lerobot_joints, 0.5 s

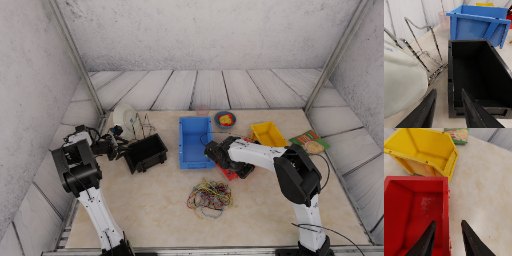R joints 42 121 89 -70 43 105, 339 -157 74, 33 -61 -72, -86 -50 4, 47. L joints 27 129 93 -49 60 85, 453 371 76, 43 -75 -51, -87 -48 -2, 43. Camera -140 88 867, 66 -1 -75, -2 -100 0
{"right_j1.pos": 42.3, "right_j2.pos": 121.3, "right_j3.pos": 88.7, "right_j4.pos": -70.4, "right_j5.pos": 42.8, "right_j6.pos": 105.5, "right_grip.pos": 50, "left_j1.pos": 26.5, "left_j2.pos": 128.7, "left_j3.pos": 93.4, "left_j4.pos": -49.3, "left_j5.pos": 59.5, "left_j6.pos": 84.7, "left_grip.pos": 47}

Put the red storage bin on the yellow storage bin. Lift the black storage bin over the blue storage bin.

{"right_j1.pos": 41.2, "right_j2.pos": 121.2, "right_j3.pos": 88.1, "right_j4.pos": -67.5, "right_j5.pos": 42.7, "right_j6.pos": 104.1, "right_grip.pos": 50, "left_j1.pos": 25.9, "left_j2.pos": 129.7, "left_j3.pos": 92.1, "left_j4.pos": -48.4, "left_j5.pos": 59.6, "left_j6.pos": 84.3, "left_grip.pos": 46}
